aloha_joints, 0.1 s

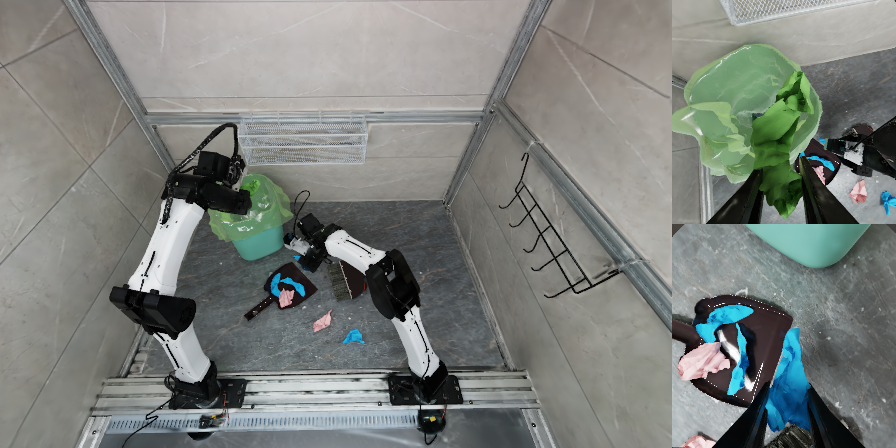R joints 39 128 105 -46 -9 -21, 388 42 71, 19 35 -92, 88 -48 -1, 34. L joints -11 106 126 -73 0 0, 441 219 324, 58 -11 -80, -19 -98 -1, 36. Camera -121 -51 902, 64 -1 -77, -1 -100 0
[-0.197, 1.854, 2.206, -1.281, -0.006, -0.005, 0.37, 0.686, 2.231, 1.836, -0.797, -0.160, -0.364, 0.36]

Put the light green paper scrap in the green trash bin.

[-0.128, 1.975, 2.332, -1.293, -0.018, -0.009, 0.35, 0.757, 2.290, 1.890, -0.791, -0.125, -0.327, 0.34]
